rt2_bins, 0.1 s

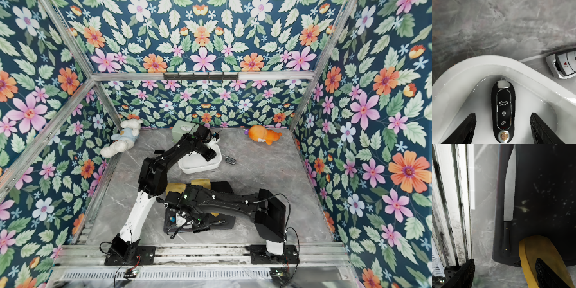R 109 -5 108, 2 -11 -99, 99 17 1, 67. L 502 -27 44, 30 -37 -88, -74 -67 3, 61. Camera -112 -63 889, 63 0 -78, -1 -100 -1

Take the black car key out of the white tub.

0 128 128 128 128 128 128 70 128 128 126 128 128 128 85
